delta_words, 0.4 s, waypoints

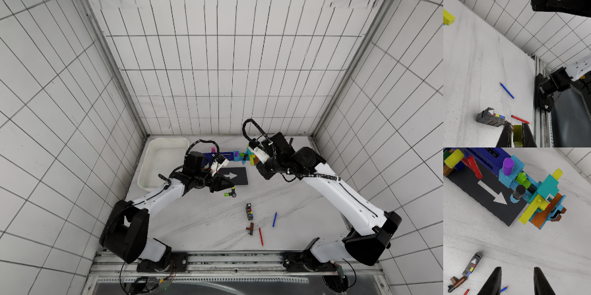R 166 606 420, -20 82 53, 75 -22 62, 29. L 41 678 371, 95 30 -6, 15 -62 -77, 6. Camera 893, 0 76 65, 100 0 0

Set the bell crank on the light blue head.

R right 1 up 20 near 27 tipaway 2 ccw 15 tipright 5 open 4 L right 10 up 55 near 6 tipnear 19 cw 2 tipleft 1 close 6
